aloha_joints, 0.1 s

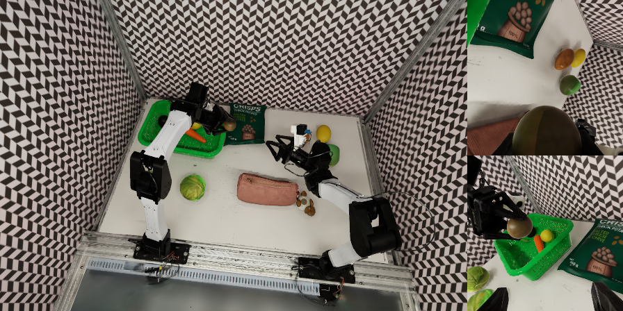R joints 18 91 45 42 -36 22, 399 -74 217, 60 80 -8, 70 -57 -42, 66. L joints -12 112 105 -48 39 -57, 456 104 215, 29 -70 -65, 41 -52 75, 47. Camera -129 42 978, 51 3 -86, 10 -99 2
[-0.206, 1.953, 1.836, -0.845, 0.684, -0.999, 0.50, 0.312, 1.595, 0.783, 0.732, -0.624, 0.382, 0.71]

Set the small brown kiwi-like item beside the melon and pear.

[-0.249, 1.955, 1.785, -0.665, 0.823, -1.068, 0.01, 0.384, 1.653, 0.782, 0.915, -0.476, 0.448, 0.71]
